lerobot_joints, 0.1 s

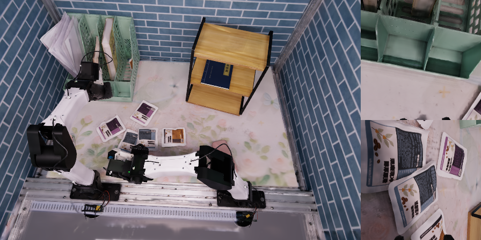R joints 85 119 90 -45 48 -6, 160 128 100, 75 13 -65, 66 -16 73, 32. L joints 0 90 71 -38 -1 -12, 404 309 153, 55 2 -84, 19 -98 10, 27. Camera -164 -33 959, 48 0 -87, 4 -100 3
{"right_j1.pos": 85.2, "right_j2.pos": 119.0, "right_j3.pos": 89.9, "right_j4.pos": -44.5, "right_j5.pos": 47.6, "right_j6.pos": -5.8, "right_grip.pos": 35, "left_j1.pos": 0.3, "left_j2.pos": 90.1, "left_j3.pos": 70.8, "left_j4.pos": -37.5, "left_j5.pos": -0.9, "left_j6.pos": -12.3, "left_grip.pos": 30}

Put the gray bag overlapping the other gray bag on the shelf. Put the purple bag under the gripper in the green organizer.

{"right_j1.pos": 85.5, "right_j2.pos": 119.9, "right_j3.pos": 90.9, "right_j4.pos": -46.6, "right_j5.pos": 49.8, "right_j6.pos": -5.2, "right_grip.pos": 36, "left_j1.pos": 7.3, "left_j2.pos": 83.6, "left_j3.pos": 63.2, "left_j4.pos": -35.9, "left_j5.pos": 12.9, "left_j6.pos": -9.5, "left_grip.pos": 31}
